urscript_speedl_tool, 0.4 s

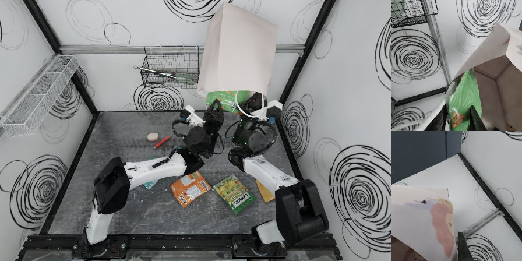R 222 412 510, 40 -59 70, 86 51 -6, 3. L 76 485 522, 24 -28 93, 10 -94 -32, 27. Camera 879, 0 77 64, 100 0 0

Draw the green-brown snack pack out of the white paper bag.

speedl(in_tool([-0.047, 0.017, 0.020, -0.22, -0.44, -0.14]), a=5) # right
rq_move(251) # right
speedl(in_tool([-0.003, -0.018, 0.009, 0.49, -0.08, -0.01]), a=5) # left
rq_move(181) # left
